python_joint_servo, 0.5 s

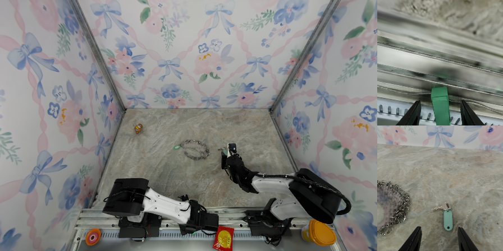R joints 45 81 22 28 36 19, 307 -141 93, 90 7 -42, 9 -100 1, 45. L joints -98 91 48 -47 -1 -113, -29 66 18, -1 1 -100, 27 -96 -1, 47. Camera -123 75 886, 63 0 -78, 0 -100 0
right.servo_j([0.784, 1.409, 0.375, 0.496, 0.623, 0.328])
right.gripper.move(0.045)
left.servo_j([-1.709, 1.591, 0.832, -0.814, -0.011, -1.967])
left.gripper.move(0.047)

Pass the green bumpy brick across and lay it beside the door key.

left.servo_j([-1.709, 1.594, 0.830, -0.804, -0.011, -1.966])
left.gripper.move(0.044)
